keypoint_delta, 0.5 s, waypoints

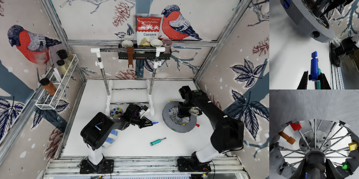R 340 764 395, -1 100 1, -14 1 -99, 32. L 126 796 338, 94 33 -8, 17 -68 -71, 18. Camera 894, 1 77 63, 100 -1 0

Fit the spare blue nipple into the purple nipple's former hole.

R500500500497500469506499532 L522488509501504519507480493
